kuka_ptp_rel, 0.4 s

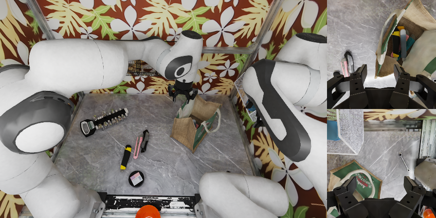R joints -7 -53 -10 -150 -9 99 33, 270 -411 381, 4 -2 -100, -100 0 -4, 85. L joints -37 9 -11 -104 4 113 -85, 409 -142 316, 3 2 -100, -17 -98 -2, 49. Camera -114 -61 887, 63 0 -77, 2 -100 1

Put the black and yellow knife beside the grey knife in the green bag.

L: PTP_REL {A1 2.19, A2 -4.86, A3 1.12, A4 -9.30, A5 -4.17, A6 0.99, A7 3.72}
